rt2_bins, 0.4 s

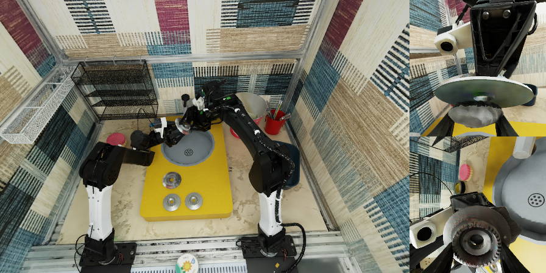R 407 -9 274, 22 73 -64, 13 -68 -73, 53. L 424 10 236, 19 -95 26, -96 -24 -17, 45. Camera -147 -75 853, 64 -1 -77, -4 -100 -2

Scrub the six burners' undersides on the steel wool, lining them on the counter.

0 132 111 108 128 128 128 179 127 128 128 128 128 128 143
